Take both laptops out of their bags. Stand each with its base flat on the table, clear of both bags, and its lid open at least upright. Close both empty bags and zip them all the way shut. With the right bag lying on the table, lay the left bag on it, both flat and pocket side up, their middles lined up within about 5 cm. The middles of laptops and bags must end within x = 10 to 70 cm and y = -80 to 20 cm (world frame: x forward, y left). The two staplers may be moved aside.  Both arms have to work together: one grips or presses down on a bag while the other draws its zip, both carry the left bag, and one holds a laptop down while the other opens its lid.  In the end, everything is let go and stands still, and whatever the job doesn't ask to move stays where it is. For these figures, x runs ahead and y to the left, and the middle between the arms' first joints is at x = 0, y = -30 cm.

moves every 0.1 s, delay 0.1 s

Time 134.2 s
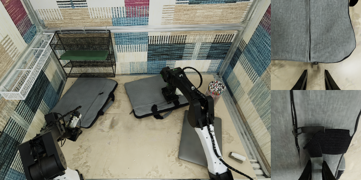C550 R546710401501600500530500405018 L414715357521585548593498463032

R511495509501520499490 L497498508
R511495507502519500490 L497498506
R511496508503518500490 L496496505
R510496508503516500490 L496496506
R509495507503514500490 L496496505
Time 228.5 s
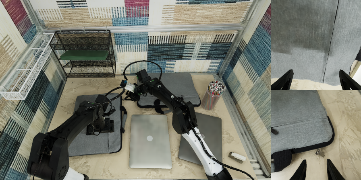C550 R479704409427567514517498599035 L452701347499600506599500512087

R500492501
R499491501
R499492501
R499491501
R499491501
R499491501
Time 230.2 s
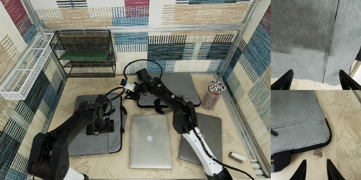C550 R479702410427566516517496598032 L451701347499600506599500512087

R494519512509497502500 L499517515501506499500
R493521511508498502500 L501516512502506500500
R493524509506498501500 L502512509503505499500
R495526507504499500500 L502509507502503499500
R494528505 L502510505
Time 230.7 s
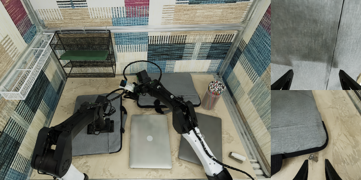C550 R477704413424562520516488598029 L451707350499600506600500508087

R494533503 L502509505
R494537501499499497500 L501510504
R493537501498499497500 L501510503
R491533500498500497500 L501510503
R490529499 L501510503
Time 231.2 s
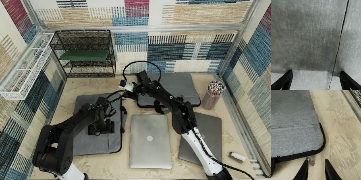C550 R475705415423560522516484597029 L451710350500600506600500508087

R492528497498500497500 L501509503
R495530497497500496500 L501509503
R499533496496501495500 L501508503
R500533497496501495500 L501508503
R501534497496501495500 L501508503
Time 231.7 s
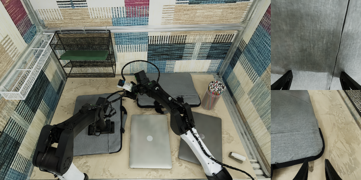C550 R473704415422558523515483597029 L451710350500600506600500508087

R501534497496501495500 L502508503
R501531497496501496500 L501508503
R500524497497501496500 L501508503
R500512498 L501508503
R500502500 L501508503
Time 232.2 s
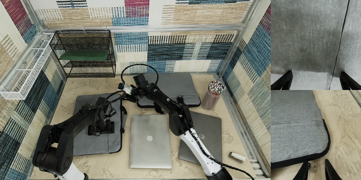C550 R473713414425563521515486598029 L451710350500600506600500508087

R500496501 L501508503
R500494502 L501508503
R500494502 L501508503
R500494502 L501508503
R500495501 L501508503
R500497501 L501508503
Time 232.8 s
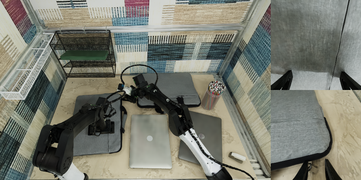C550 R473712414425563521516485598029 L451710350500600506600500508087

L501508503
L501508503
L501508503
R503497500 L501508503
R505496499 L501508503
R506496499 L501508503
R505490500 L501508503
R502482503503500503500 L502508503
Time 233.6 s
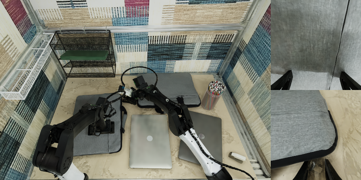C550 R474716413426565519515488598029 L451710350500600506600500508087

R500484503503499503500 L501508503
R500484503503499502500 L501508503
R499484502503499502500 L501508503
R499483502503499502500 L501508503
R500484503503499502500 L502508503
R500484503503500502500 L501508503
R500483503503499502500 L501508503
R499484502503499502500 L501508503
R499484502503499502500 L501508503
R499485502502499502500 L501508503
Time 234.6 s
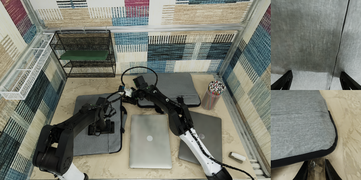C550 R474716413426564519515488598029 L451710350500600506600500508087

R499486501502500502500 L501508503
R499491501 L501508503
R500497500 L501508503
R501504500 L501508503
R501510499 L501508503
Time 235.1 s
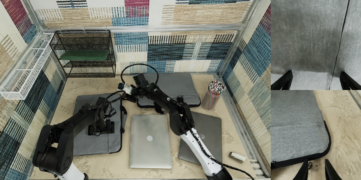C550 R473710413424562521515485598029 L451710350500600506600500508087

R501510499 L501508503
R501508499 L501508503
R501505500 L501508503
R501505500 L501508503
R500502500 L501508503
